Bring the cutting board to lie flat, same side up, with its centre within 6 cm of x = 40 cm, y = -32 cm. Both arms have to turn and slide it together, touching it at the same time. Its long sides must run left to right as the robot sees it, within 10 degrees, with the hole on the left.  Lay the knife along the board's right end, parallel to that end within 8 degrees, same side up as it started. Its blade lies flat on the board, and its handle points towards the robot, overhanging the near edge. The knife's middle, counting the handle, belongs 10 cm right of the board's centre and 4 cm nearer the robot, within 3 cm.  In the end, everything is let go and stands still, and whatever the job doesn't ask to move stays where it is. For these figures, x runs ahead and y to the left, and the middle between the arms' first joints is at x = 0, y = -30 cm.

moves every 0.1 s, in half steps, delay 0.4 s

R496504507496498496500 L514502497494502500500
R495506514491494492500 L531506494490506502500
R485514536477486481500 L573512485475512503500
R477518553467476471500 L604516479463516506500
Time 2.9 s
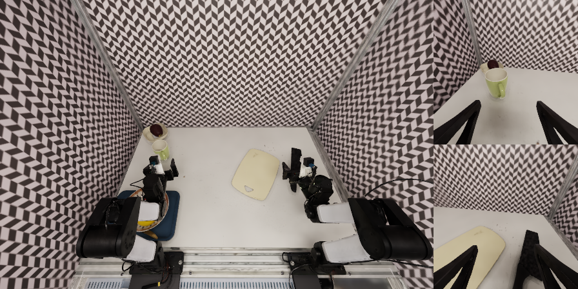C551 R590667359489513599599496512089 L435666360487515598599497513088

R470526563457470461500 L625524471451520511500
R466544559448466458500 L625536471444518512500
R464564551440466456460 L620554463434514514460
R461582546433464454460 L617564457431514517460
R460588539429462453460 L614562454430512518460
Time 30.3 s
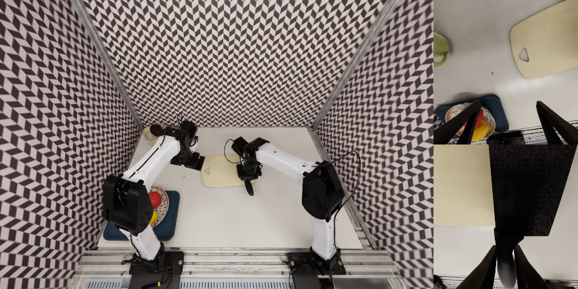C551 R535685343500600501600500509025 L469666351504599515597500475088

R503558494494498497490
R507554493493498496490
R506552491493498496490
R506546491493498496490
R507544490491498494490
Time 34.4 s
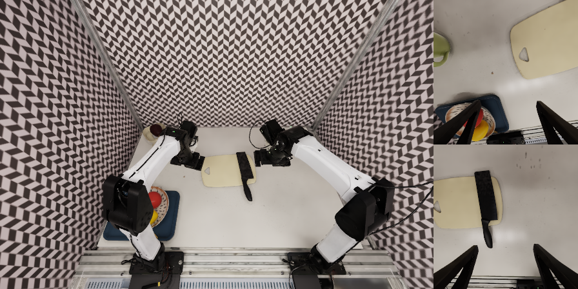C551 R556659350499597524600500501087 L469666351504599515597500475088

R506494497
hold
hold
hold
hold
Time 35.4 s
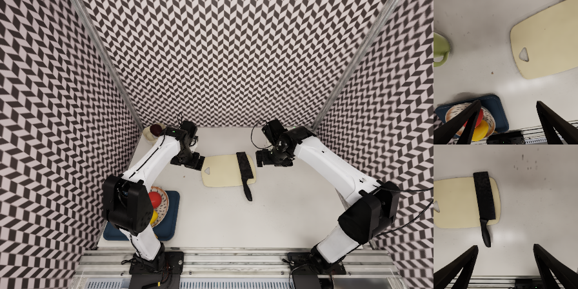C551 R558658349500597526600499501087 L469666351504599515597500475088

hold
hold
hold
hold
hold
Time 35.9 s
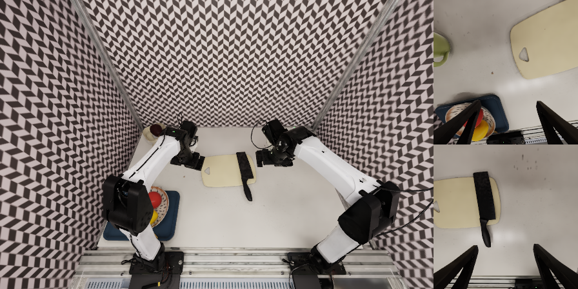C551 R558658349500597526600499501087 L469666351504599515597500475088

hold
hold
hold
hold
hold
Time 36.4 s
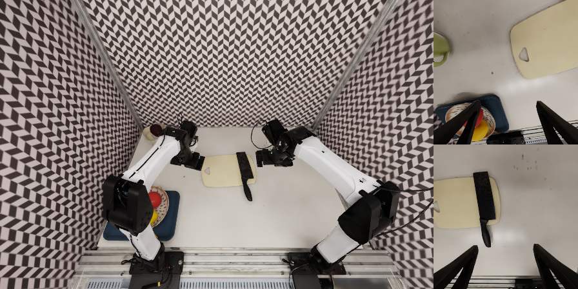C551 R558658349500597526600499501087 L469666351504599515597500475088

done
